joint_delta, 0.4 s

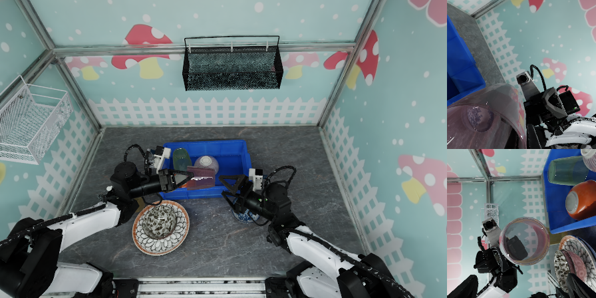R joints 27 63 20 37 -29 88, 263 -75 217, 54 83 -9, -5 -7 -100, 88. L joints -24 80 34 44 50 -61, 287 38 245, 29 -96 -3, -44 -16 88, 4. Camera -127 -69 884, 64 0 -77, -1 -100 0

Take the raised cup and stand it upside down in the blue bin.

R504519484593505523501 L487500480606494457496
